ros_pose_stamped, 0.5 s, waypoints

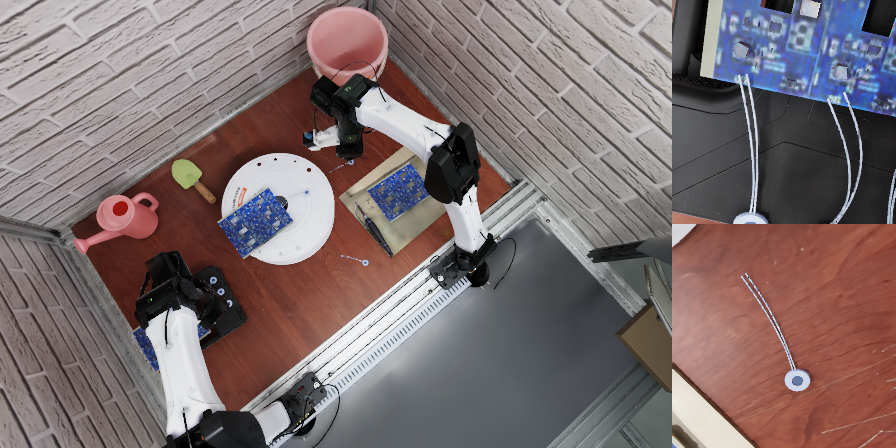R 427 -231 100, -1 1 -100, 81 -58 -1, 36. L 314 284 110, -1 8 -100, 98 20 0, 36. Camera 145 41 918, 17 -14 -98, -63 -78 0
right_pose: {position: {x: 0.4274, y: -0.2305, z: 0.0999}, orientation: {x: -0.889, y: -0.458, z: 0.001, w: 0.007}}
right_gripper: {position: 0.0355}
left_pose: {position: {x: 0.3139, y: 0.2836, z: 0.1097}, orientation: {x: -0.632, y: -0.774, z: -0.026, w: 0.031}}
left_gripper: {position: 0.0356}

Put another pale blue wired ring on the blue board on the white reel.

right_pose: {position: {x: 0.4302, y: -0.2446, z: 0.0697}, orientation: {x: -0.899, y: -0.438, z: 0.001, w: 0.001}}
right_gripper: {position: 0.0352}
left_pose: {position: {x: 0.3137, y: 0.2838, z: 0.1097}, orientation: {x: -0.632, y: -0.774, z: -0.027, w: 0.031}}
left_gripper: {position: 0.0355}
